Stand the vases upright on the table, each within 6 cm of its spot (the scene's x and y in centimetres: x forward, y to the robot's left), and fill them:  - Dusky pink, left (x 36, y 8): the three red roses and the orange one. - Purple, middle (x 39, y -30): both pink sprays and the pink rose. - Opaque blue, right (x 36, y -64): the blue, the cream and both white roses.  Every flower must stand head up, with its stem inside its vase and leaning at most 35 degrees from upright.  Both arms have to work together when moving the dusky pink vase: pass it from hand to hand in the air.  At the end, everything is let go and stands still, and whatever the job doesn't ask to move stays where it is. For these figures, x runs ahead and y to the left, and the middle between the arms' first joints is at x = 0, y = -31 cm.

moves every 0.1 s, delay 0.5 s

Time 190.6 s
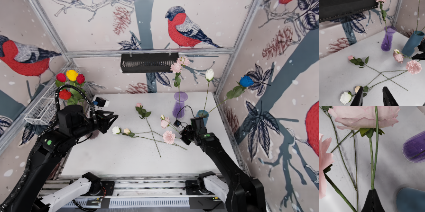C550 R527687350457575551560482578003 L443627343553543573581501441030

hold
R500499502
R500499502
R500499502
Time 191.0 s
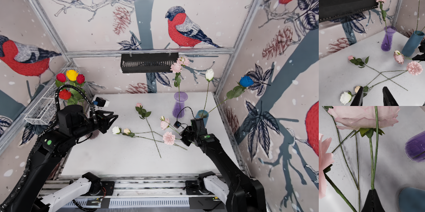C550 R527687349456575550559482579003 L443627343553543573581501441030

hold
hold
hold
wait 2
R499488509502504503498
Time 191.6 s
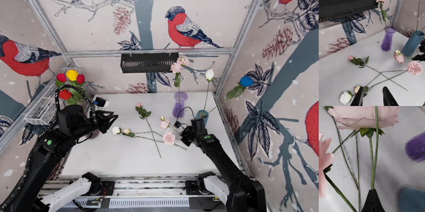C550 R526687349455574550559482578003 L443627343553543573581501441030

R499476518504508507498
R499457531508513511498
R499440543512517513498
R500426550515519515498
R502422553517520516498
R503421552517521517498
R505421552517522518498
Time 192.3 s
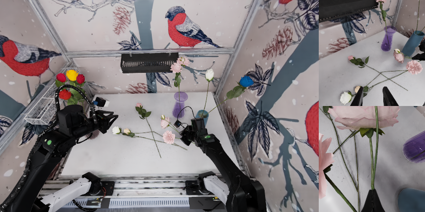C550 R526685351455572553562483576003 L443627343553543573581501441030

R505419551517522520498
R506416551518521522498
R507414550520520522498
R507412548521518523498
